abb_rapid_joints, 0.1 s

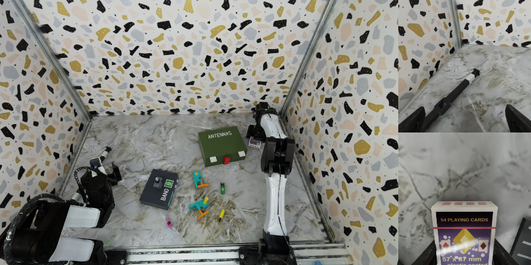R joints -6 151 134 -62 2 12, 545 -377 18, 20 -6 -98, -33 -94 -1, 60. L joints -7 83 8 60 -32 0, 327 354 120, 88 42 -22, 41 -91 -11, 93. Camera -119 -55 884, 64 -2 -77, -3 -100 0
T_ROB_R: MoveAbsJ [-6.1,151.1,133.8,-62.3,1.5,12.3], vmax, fine, tool0;
T_ROB_R: g_MoveTo 60.2;
T_ROB_L: MoveAbsJ [-6.7,83.2,8.1,60.0,-31.9,-0.1], vmax, fine, tool0;
T_ROB_L: g_MoveTo 92.8;

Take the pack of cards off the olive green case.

T_ROB_R: MoveAbsJ [-6.3,150.6,131.6,-60.8,2.4,12.3], vmax, fine, tool0;
T_ROB_R: g_MoveTo 57.8;
